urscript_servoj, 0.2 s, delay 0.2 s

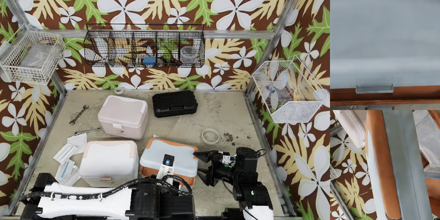R joints -3 32 29 -34 -53 87, 191 -174 199, 51 78 -38, -57 -2 -82, 63. L joints -90 102 95 -70 -43 -71, 117 -62 218, 68 -16 -72, -25 -97 -2, 45. Camera -106 -59 876, 63 0 -78, 0 -100 0
servoj([-0.0566, 0.5539, 0.5071, -0.5910, -0.9191, 1.5183]) # right
rq_move(88) # right
servoj([-1.5768, 1.7723, 1.6509, -1.2245, -0.7470, -1.2330]) # left
rq_move(137) # left

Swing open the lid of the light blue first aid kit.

servoj([-0.2129, 0.9084, 0.7077, -0.7320, -1.2393, 1.5933]) # right
rq_move(150) # right
servoj([-1.4679, 1.7248, 1.6474, -1.2231, -0.5487, -0.6130]) # left
rq_move(136) # left
